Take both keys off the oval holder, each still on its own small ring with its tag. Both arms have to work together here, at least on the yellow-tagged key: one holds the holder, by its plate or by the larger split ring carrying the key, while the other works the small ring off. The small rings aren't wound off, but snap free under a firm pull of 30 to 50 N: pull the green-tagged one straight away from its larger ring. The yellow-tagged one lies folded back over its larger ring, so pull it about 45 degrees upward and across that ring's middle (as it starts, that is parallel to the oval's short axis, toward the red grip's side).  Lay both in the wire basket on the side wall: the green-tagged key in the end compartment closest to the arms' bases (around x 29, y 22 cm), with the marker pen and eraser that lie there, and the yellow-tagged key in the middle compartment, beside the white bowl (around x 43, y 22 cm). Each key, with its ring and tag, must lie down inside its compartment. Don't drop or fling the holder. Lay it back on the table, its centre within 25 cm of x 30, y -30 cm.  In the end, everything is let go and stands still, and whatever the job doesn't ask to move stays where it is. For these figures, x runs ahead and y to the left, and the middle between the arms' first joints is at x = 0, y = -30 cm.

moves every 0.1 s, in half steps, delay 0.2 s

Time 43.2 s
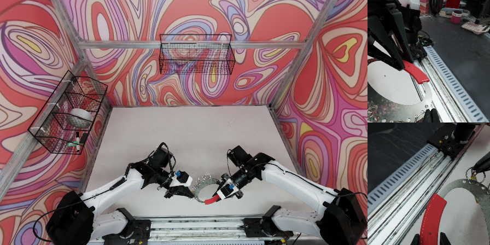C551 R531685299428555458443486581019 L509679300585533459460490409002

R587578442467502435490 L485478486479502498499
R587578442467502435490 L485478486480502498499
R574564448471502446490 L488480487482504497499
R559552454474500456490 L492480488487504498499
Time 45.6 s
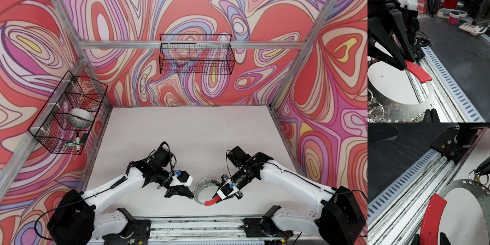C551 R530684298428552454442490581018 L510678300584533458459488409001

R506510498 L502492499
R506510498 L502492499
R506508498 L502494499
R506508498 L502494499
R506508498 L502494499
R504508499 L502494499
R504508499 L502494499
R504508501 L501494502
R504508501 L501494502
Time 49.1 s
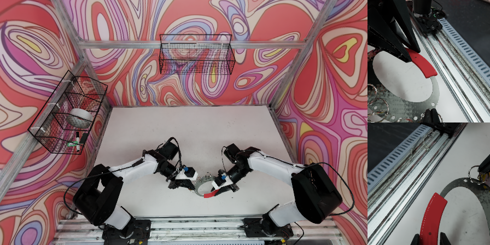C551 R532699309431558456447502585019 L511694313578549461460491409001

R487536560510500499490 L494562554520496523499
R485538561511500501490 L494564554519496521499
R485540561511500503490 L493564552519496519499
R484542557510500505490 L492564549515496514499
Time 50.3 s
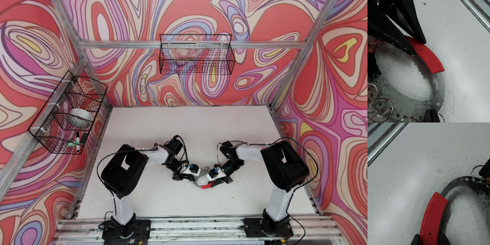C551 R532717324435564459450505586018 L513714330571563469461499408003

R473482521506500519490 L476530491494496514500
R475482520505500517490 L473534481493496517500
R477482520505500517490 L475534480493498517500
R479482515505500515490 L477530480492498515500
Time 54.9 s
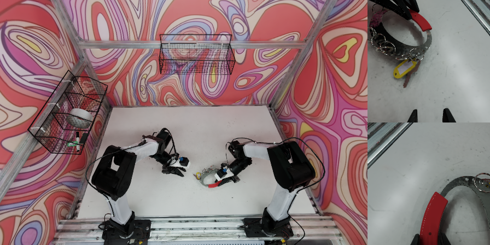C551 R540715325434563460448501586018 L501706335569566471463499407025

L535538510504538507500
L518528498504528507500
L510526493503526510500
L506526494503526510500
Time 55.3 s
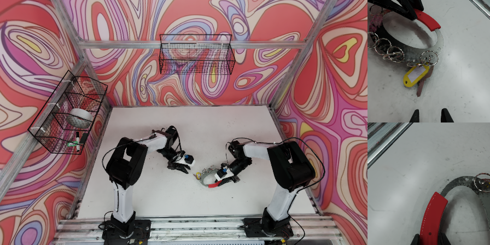C551 R540715325434563460448501586018 L507710340566566463451500413021

L510530499504526511500
L502528493502520512500
L496524489502518512493
L497520490502516512493
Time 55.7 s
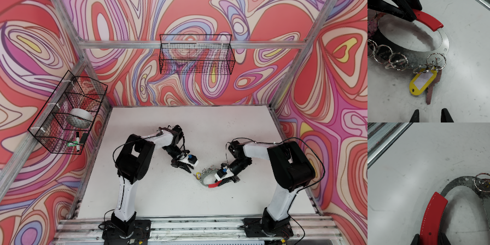C551 R540715325434563460448501586018 L510712341562567458443502418021

L500522494501518510500
L500524494502518512500
L500526492502518512500
L497524490500516513500
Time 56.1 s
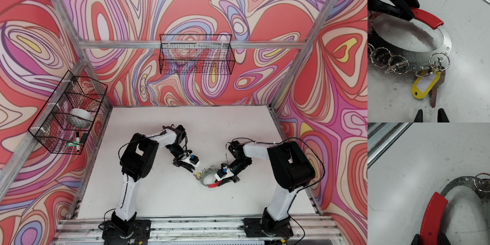C551 R540715325434563460448501586018 L512714342558568455437502422015

L495520489499512511500
L490516486499510511500
L487514485499508511500
L488512487499506511500
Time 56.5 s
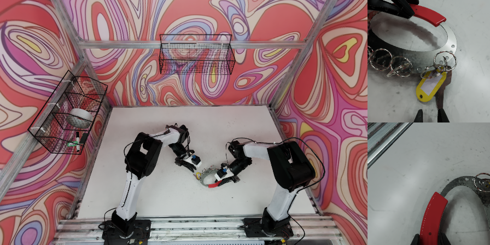C551 R540715325434563460448501586018 L514716343555568452433502426015

L488512489499506511500
L488512489499504511500
L491510490500504508500
L493508492500502506500
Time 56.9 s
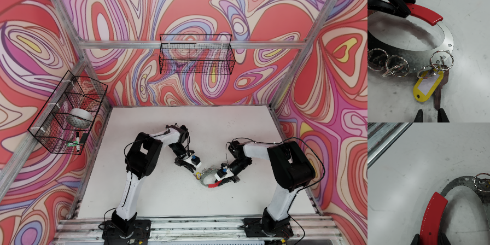C551 R540715325434563460448501586018 L513716342554569451432501427015

L494506494
L496504495
L496502495
L498502494
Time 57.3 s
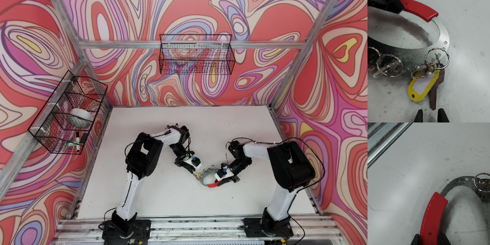C551 R540715325434563460448501586018 L513717342551571451431500428015

L499502496
hold
hold
hold
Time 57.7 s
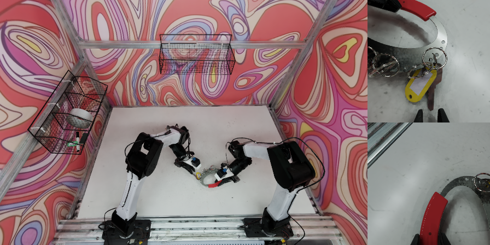C551 R540715325434563460448501586018 L512717341550571451431499428015

L505504496
L506508494
L510510493
L515512495
L513508502
L512508505
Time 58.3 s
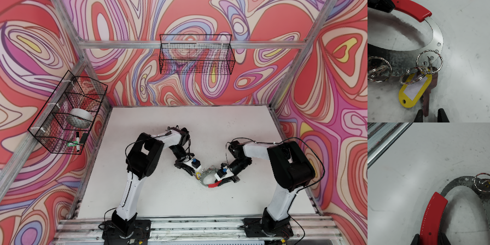C551 R540715325434563460448501586018 L512719339549571449431497428015

L509508508
L507508508
L506506506
L506504506
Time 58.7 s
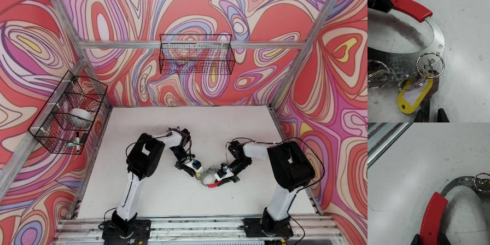C551 R540715325434563460448501586018 L513720339549571450431497428015

L506504506
L506504506501500497485
L506504506501500497485
L506504505501500497495
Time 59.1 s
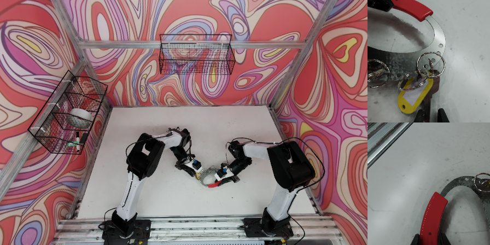C551 R540715325434563460448501586018 L513720339549571450431498428015

L504506507
L504506507
L504506507
L504504505
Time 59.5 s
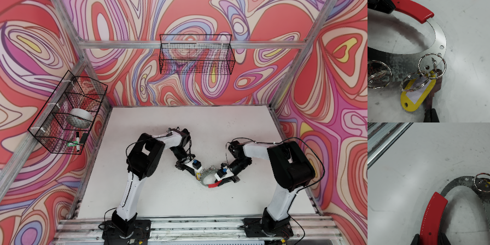C551 R540715325434563460448501586018 L514720339550570450431498428000

L502504506
L502504506
L502504506
L502504506
L499504504
L499504503
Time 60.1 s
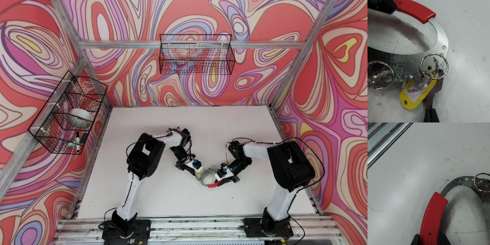C551 R540715325434563460448501586018 L514720339551570450431499428000

L499504503
L498504501
L496504501
L496502499
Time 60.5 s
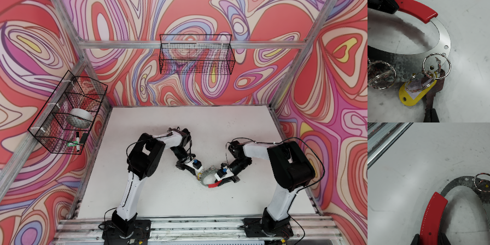C551 R540715325434563460448501586018 L514720339551570450431499428000

L496502499
L496502499
L497502499
hold
L498508501
L498512501
L498518501
L498522501
L497520499
L497520499
R507500496 L496520499
R513500494 L496520499
R519500492 L496520499
R524502488 L496520499
R528500481497504499490 L493520498
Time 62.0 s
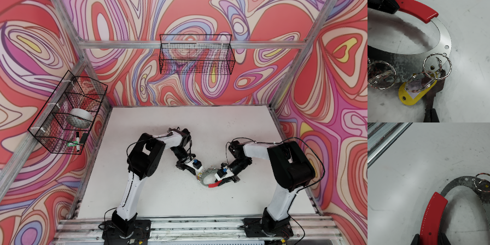C551 R540715325434563460448500586018 L515720340552570450431500428000

R532498475497506499490 L492520496498500507500
R533494471497510499490 L491520497498500507500
R528488470499510498490 L489520497500500508500
R523486472502510499490 L488518495498500507500
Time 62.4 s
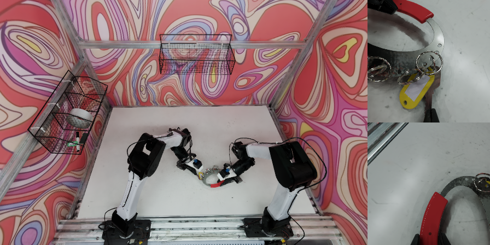C551 R544716325432563462452501588018 L516720340553569451431502428000

R514490479499508498490 L488518495498500507500
R515494481499508498490 L487518493498500507500
R514494485499510498490 L487518493498500507500
R517494482499512498490 L487518493498500507500
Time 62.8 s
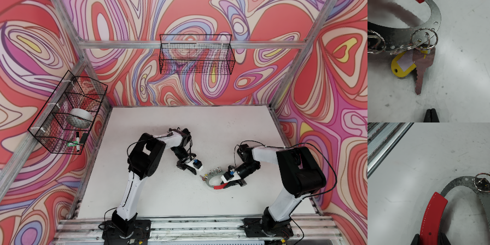C551 R547714322430563466456500590018 L516720340553569451431502428000

R517492482499512498490 L487518493498500507500
R512494486497510499490 L487518493498500507500
R507498487497506499490 L487518493498500507500
R503500491 L487518493498500507500
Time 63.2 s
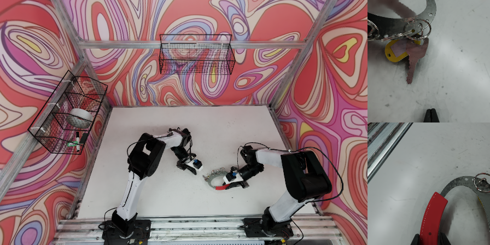C551 R549713321429563470460500592018 L516720340553569451431502428000

R503500489 L487518493499500509500
R503498491 L487518493498500507500
R503498489 L487518493498500507500
R502498493 L487518493498502507500
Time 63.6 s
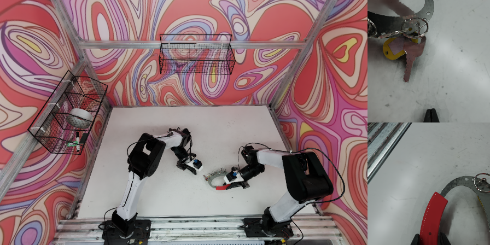C551 R549713320429563470462500592018 L516720340553569451431502427000

R503498495 L487518493498502507500
L487518493498500507500
L487518493498500507500
L487518493498500507500
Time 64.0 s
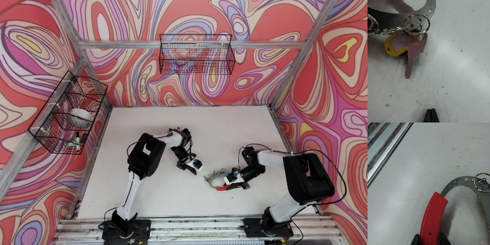C551 R549713320428563471462500593018 L516720340553569451431502427000

L487518493498500507500
L487518493498502507500
L493498492498502507514
L498480492498500507509
L515480493498508507509
L534478496501516504500
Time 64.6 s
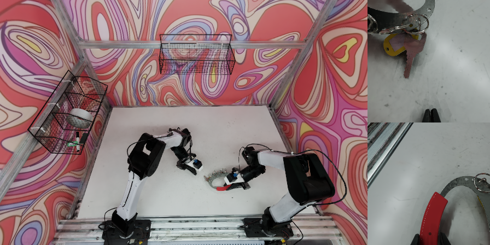C551 R550713320428563471462500593018 L515720340553569451431501427006

L543478491499520503505
L536478481494518502500
L525478473490516501500
L513478473488510502500
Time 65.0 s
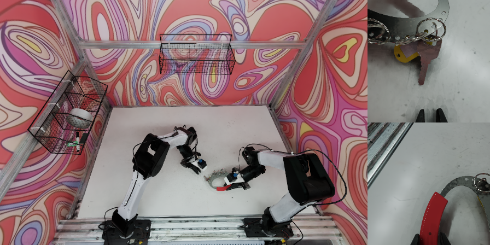C551 R550713319428563471462501593018 L521721342547573451426502433013

L511478476489510499500
L511478476489510499500
L516478476489510499500
L518478476489510499500
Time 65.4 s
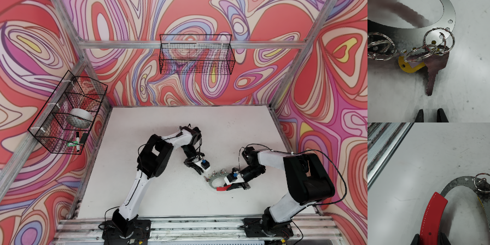C551 R550713319428563470462501593018 L524721341544573448423501437014

L518478476489510499500
L513478475489510499500
L506478477489506499500
L501478477489504499500
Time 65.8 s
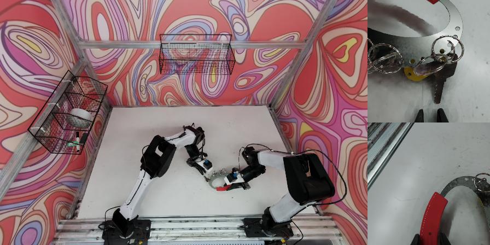C551 R550713319428563470462501593018 L527721341541573446420501440014

L499478477489502499500
L497478478489502499500
L499478477489502499500
L498478480489502499500
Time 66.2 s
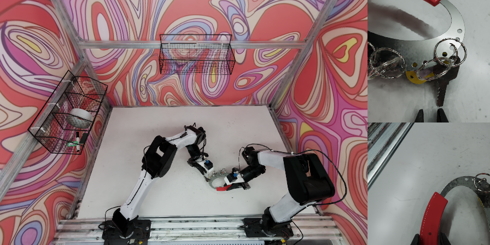C551 R550713319428563470462501593018 L528721341541573446419502442014

L499480484491500499500
L501480491493498498500
L505482496494498495500
L506484500496498495500
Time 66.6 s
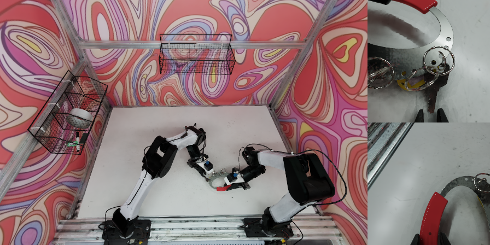C551 R550713319428563470462501593018 L527720339538573443418498443014

L507488502
L503494503
L501498504
hold
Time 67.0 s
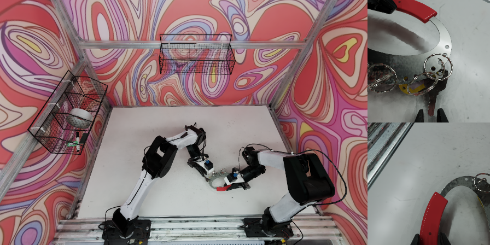C551 R550713319428563470462501593018 L527718338539571441418498443014

L499498504
hold
L501504497502500499506
L503508491502500499506
L505512488
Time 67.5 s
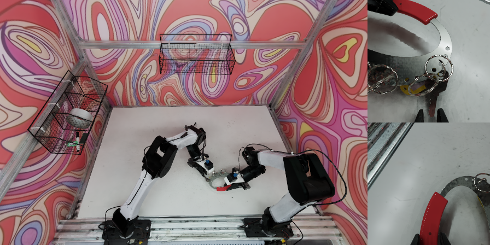C551 R550713319428563470462501593018 L527718338540570441418498443015

L503514484
L506508486
L509504489
L510506491
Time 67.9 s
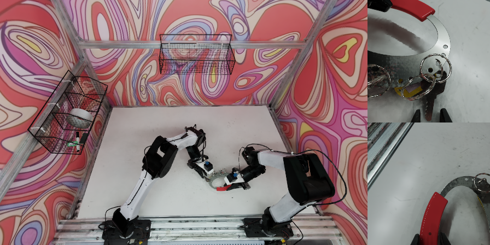C551 R550713319428563470462501593018 L527720336540570440418498443019

L508506491
L506504492506500500500
L505506494507500502500
L503504495507500502500
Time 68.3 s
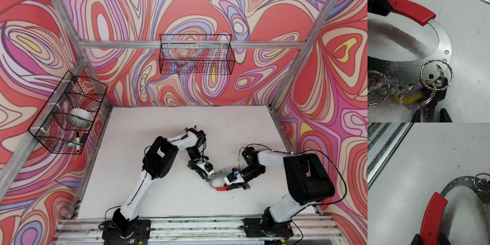C551 R550713319428563470462501593018 L528720336541569440419498442019

L503504495505502503480
L501506496505502503480
L499504498506502505493
L498506501506502505493
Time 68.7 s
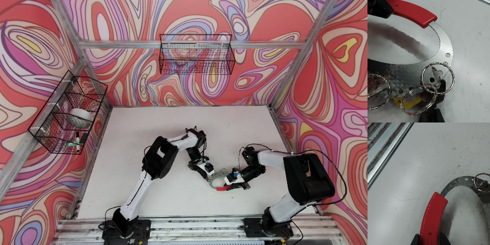C551 R550713319428563470463501593018 L529720335542568440419499442008

L498504501505502503493
L498504501
L498504501
L498504501
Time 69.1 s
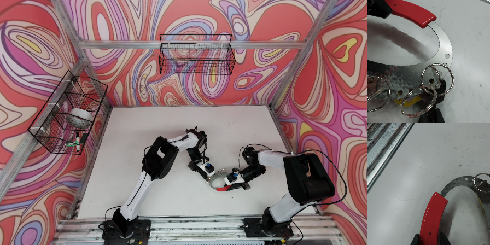C551 R550713319429563470463502593018 L529720335541570441418499442008

L498504501
L498504501
L498504501
L498504501
L498504501
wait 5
R490488501503496501490 L485492492501484502493
R480478498503490501490 L472480484501468502493
R474466498501488502490 L462470478499454503493
R469458501501486502490 L467460487500446500493
